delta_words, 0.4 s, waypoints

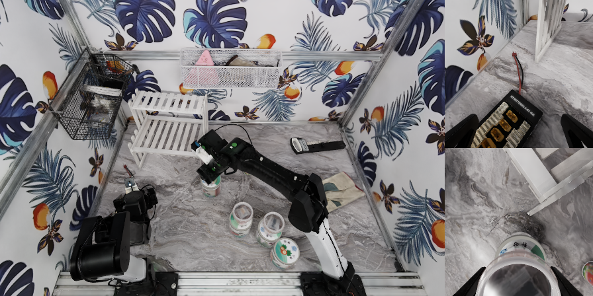R -48 750 481, -34 89 30, 66 1 75, 70. L -344 834 430, -42 43 80, 90 10 42, 94. Camera 892, 0 78 62, 100 0 0

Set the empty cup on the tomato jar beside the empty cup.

R down 6 tipaway 0 close 4 L down 1 tipaway 0
